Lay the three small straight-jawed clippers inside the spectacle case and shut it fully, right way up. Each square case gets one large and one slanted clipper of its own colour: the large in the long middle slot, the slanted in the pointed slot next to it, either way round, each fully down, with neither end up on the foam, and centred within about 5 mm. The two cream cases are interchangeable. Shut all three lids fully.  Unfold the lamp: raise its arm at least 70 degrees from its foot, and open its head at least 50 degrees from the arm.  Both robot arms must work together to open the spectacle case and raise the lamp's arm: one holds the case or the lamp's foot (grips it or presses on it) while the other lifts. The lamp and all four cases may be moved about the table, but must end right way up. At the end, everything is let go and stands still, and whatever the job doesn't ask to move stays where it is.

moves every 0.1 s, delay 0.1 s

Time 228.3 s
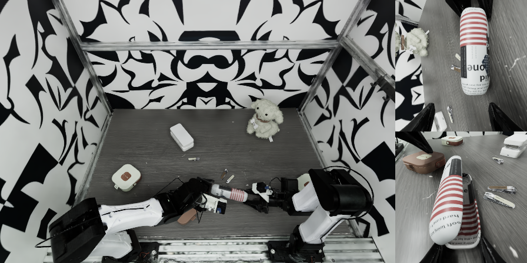C552 R552720331410535525527502596043 L512700333555565553479572433063

L465511507482497509500
L469512511479497509500
L473512520476496508500
L477516522474497508500
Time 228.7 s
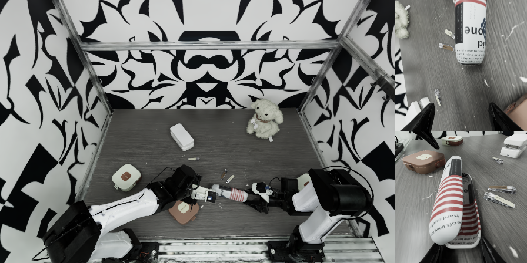C552 R552720331410535525527502596043 L502702340545577544482557420063

L483518523473498507500
L486517523474498505500
L491512513480500503500
L493510514482499501485
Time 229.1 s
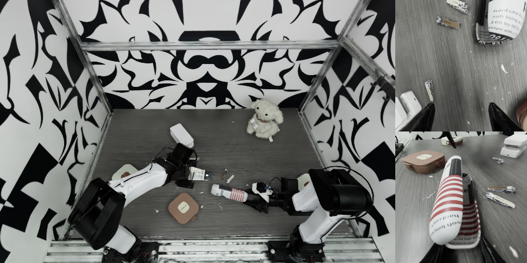C552 R552720331410535525527502596043 L497706354538588527486534407060

L496509518482499499485
L497509529482497499492
L497507518486498499500
L498507515486499499487
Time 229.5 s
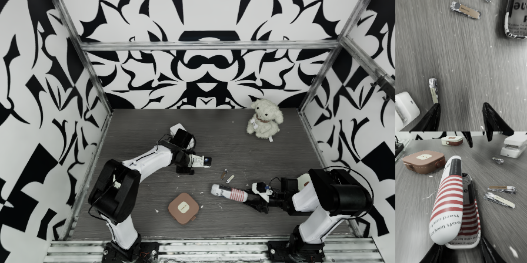C552 R552720331410535525527502596043 L497708365538591518491523403046

L498507514484498498487
L500507522484498498493
L496507519485497498500
L496508509486498499491
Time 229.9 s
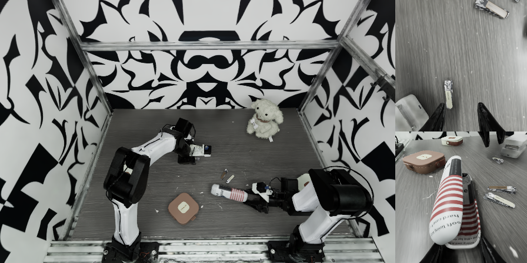C552 R552720331410535525527502596043 L498709375539591511495514401036

L497509502487499499491
L497510499488499499495
L497510498489499499500
L497508498490499499500
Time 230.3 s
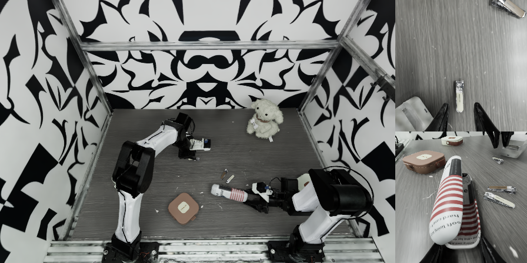C552 R552720331410535525527502596043 L498712380540592505497507400028

L497507499492499499500
L497506499492499499500
L497507498492499499500
L497507498492499499500
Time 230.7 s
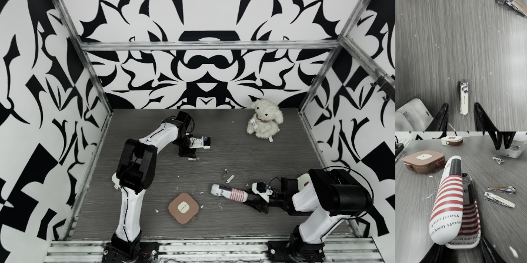C552 R552720331410535525527502596043 L498712382540592503498504400028

L497506495493499500500
L497504493493499500500
L497503492494499500500
L497503492494500499500
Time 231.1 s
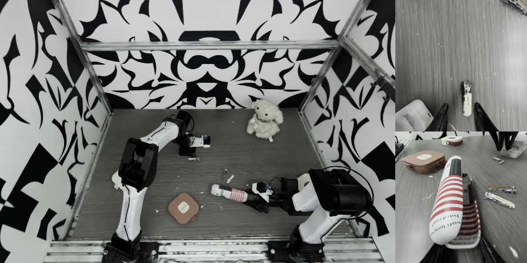C552 R552720331410535525527502596043 L498713383540592502498503400028

L497504492494500499500
L497504492495500499500
L497504494496500500500
L498502495
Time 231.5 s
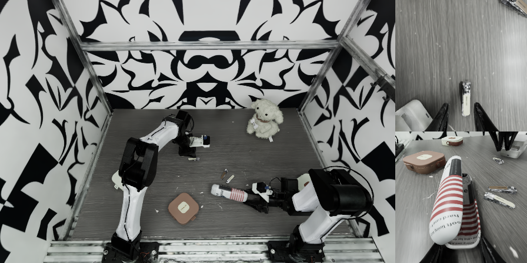C552 R552720331410535524527502596043 L497713382541591499499500400028

L499502496
L500502498
hold
hold
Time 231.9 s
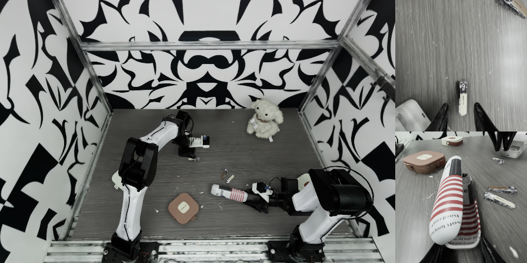C552 R552720331410535525527502596043 L497714381541591498499499400028

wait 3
L499506499
L499511498
L498515497
L499514499
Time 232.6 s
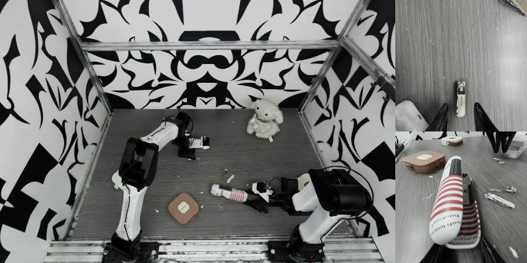C552 R552720331410535525527502596043 L497716380540592497499497400028

L500512501
L500510502
L500511502
L500511503
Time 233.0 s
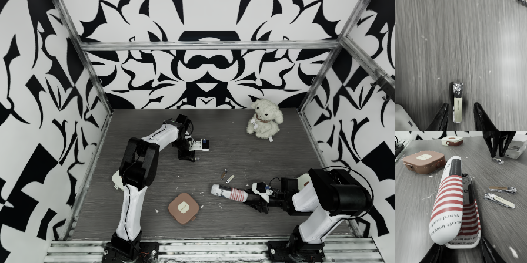C552 R552720331410535525527502596043 L497719380540591497499497400028

L500510502
L500507502
L500504501
L500502502
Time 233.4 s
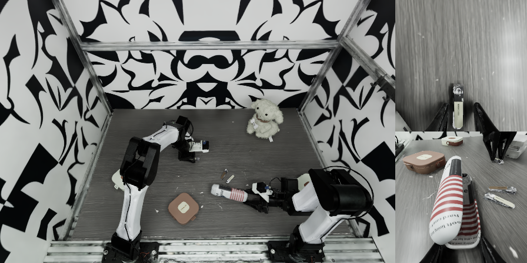C552 R552720331410535525527502596043 L497721380540591497499497400028

L500502501
L500502501
L499502500
hold
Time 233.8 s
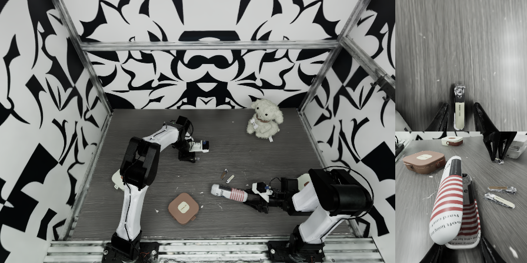C552 R552720331410535525527502596043 L497721380540591497499498400028

hold
hold
hold
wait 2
L500499500500500500473
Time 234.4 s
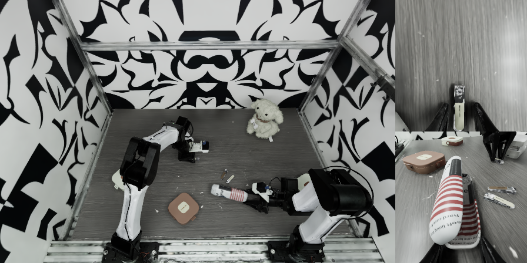C552 R552720331410535525527502596043 L497722380540591498499498400028

L500499500500500500473
L500499500500500500490
L500499500500500500491
L500499500500500500490
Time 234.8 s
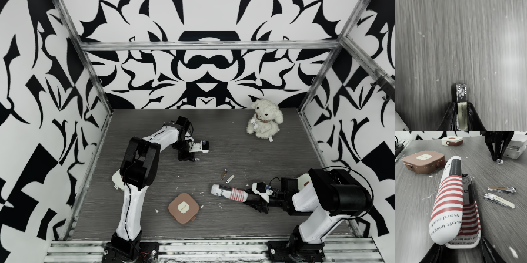C552 R552720331410535525527502596043 L497722380541591498499498400011

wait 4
L508488492500501500490
L517476484500503500490
L526474475500505500490
L533472467501507500490
L536474464502507499490
L524481474501504500490
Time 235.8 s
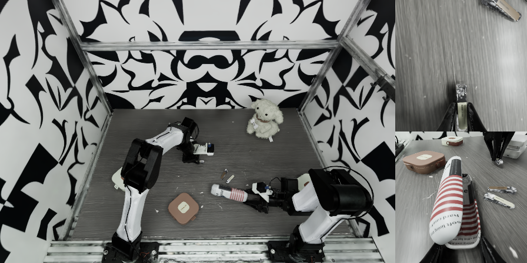C552 R552720331410535525527502596043 L505717372540591494491497400011

L522484477501503500490
L524484476502503500490
L528482470502503500490
L525481476503503499490
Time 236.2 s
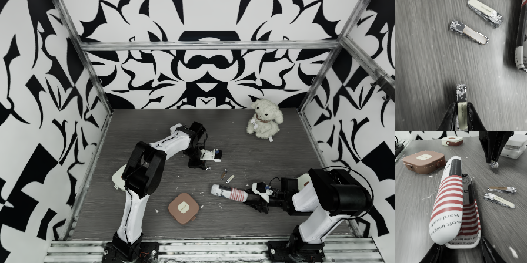C552 R552720331410535525527502596043 L512716363539592489486494401011

L526480478504503499490
L526482479504503499490
L529482474504503499490
L524484480504503499490
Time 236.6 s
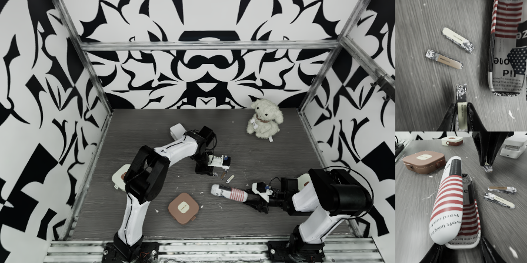C552 R552720331410535525527502596043 L521714353538592486479494402011

L525485478504503498490
L526487479504503498490
L524488481504502499490
L518494488504501498490
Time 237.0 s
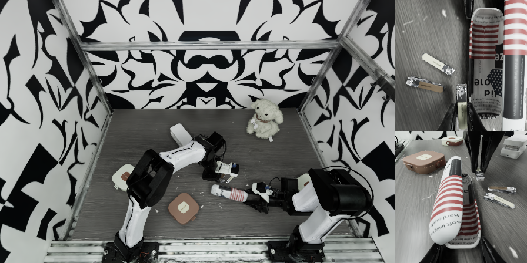C552 R552720331410535525527502596043 L527713346537592484475494403011

L511501496504500498490
L504501503504498498490
L503497505504498498490
L502495499504498498490
